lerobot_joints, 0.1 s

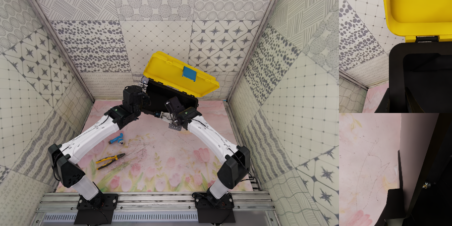R joints 36 93 91 -55 15 -45, 357 -104 236, 57 10 -82, 80 -28 53, 17. L joints -40 96 96 -16 -42 18, 447 85 386, 97 5 -22, -5 -89 -46, 19. Camera -120 -70 884, 63 -1 -77, -1 -100 0
{"right_j1.pos": 36.2, "right_j2.pos": 92.7, "right_j3.pos": 91.0, "right_j4.pos": -55.2, "right_j5.pos": 15.1, "right_j6.pos": -45.0, "right_grip.pos": 18, "left_j1.pos": -40.1, "left_j2.pos": 96.4, "left_j3.pos": 96.4, "left_j4.pos": -15.8, "left_j5.pos": -42.4, "left_j6.pos": 18.1, "left_grip.pos": 21}

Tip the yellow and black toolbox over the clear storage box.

{"right_j1.pos": 35.2, "right_j2.pos": 92.6, "right_j3.pos": 92.5, "right_j4.pos": -47.1, "right_j5.pos": 17.6, "right_j6.pos": -47.3, "right_grip.pos": 0, "left_j1.pos": -39.6, "left_j2.pos": 97.6, "left_j3.pos": 100.7, "left_j4.pos": -8.6, "left_j5.pos": -40.1, "left_j6.pos": 25.9, "left_grip.pos": 0}
